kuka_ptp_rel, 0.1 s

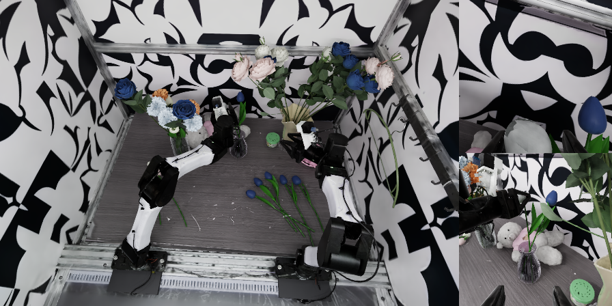R joints -10 79 55 4 -56 -15, 391 -226 292, 66 73 -19, 74 -67 -1, 38. L joints -37 128 101 28 -44 -16, 564 18 273, 99 10 -1, 10 -96 27, 45. Camera -164 -40 997, 56 3 -83, 5 -100 0

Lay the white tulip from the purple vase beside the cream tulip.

R: GRIP(38.5)
L: PTP_REL {A1 -0.04, A2 -0.08, A3 -0.07, A4 -0.04, A5 -0.01, A6 0.07}
L: GRIP(38.5)
